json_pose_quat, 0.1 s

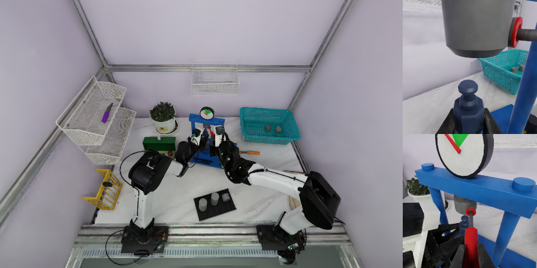R 374 -10 242, 94 28 -20, 29 -96 -1, 14. L 453 30 162, 80 -59 4, -59 -81 -1, 26. Camera -117 57 869, 63 -1 -77, -1 -100 0
{"right": {"position": [0.374, -0.010, 0.242], "rotation": [0.096, -0.767, -0.109, -0.625], "gripper": 0.014}, "left": {"position": [0.453, 0.030, 0.162], "rotation": [0.222, 0.659, -0.219, 0.685], "gripper": 0.026}}

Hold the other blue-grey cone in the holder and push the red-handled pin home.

{"right": {"gripper": 0.000}, "left": {"position": [0.449, 0.027, 0.176], "rotation": [0.237, 0.660, -0.236, 0.673], "gripper": 0.016}}
